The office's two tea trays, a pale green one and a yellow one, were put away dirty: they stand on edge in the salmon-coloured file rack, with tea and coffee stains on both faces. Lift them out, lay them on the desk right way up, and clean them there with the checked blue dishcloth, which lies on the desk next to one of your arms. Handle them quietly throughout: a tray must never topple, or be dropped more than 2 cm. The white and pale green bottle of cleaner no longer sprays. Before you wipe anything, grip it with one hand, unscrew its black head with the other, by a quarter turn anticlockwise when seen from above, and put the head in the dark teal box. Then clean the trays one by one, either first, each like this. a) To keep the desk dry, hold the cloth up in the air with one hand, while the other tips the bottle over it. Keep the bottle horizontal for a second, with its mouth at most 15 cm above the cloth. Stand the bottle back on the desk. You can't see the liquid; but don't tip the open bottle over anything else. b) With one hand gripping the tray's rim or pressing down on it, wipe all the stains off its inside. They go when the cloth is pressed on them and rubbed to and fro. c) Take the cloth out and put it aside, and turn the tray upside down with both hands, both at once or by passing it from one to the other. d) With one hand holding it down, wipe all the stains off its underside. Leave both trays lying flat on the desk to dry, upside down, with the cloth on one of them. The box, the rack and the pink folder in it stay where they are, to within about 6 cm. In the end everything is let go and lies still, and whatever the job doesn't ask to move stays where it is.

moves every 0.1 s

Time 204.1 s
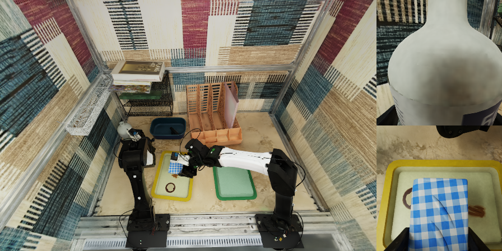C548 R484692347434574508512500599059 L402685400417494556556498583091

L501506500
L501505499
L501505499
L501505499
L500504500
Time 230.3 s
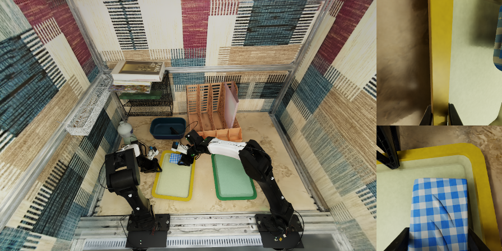C548 R483709370433574503518512598059 L453717356550586504586450490015

R538465495506512502490
R530479500504511501490
R522494505502510500490
R519503503500508499490
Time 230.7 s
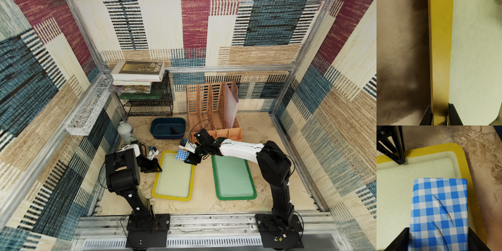C548 R493701369433573514528508596059 L453717356550586504586450490015

R516503501500506499490
R512498500501504500490
R509493501502504501490
R508493501502503501490
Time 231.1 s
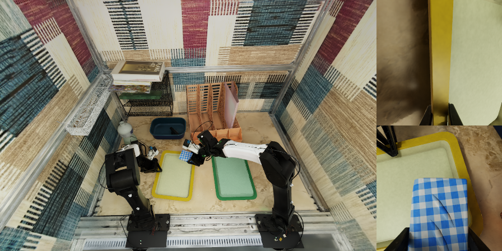C548 R497702369435574517533508594059 L453717356550586504586450490015

R508495500501503501490
R509497500501503500490
R507498500
R504497500
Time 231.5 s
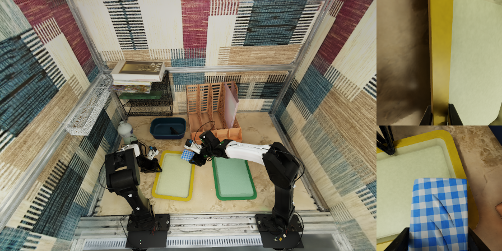C548 R500701369435574519536507593059 L453717356550586504586450490015

R502497500
R501498500
R501498499
R501498499
R501498499
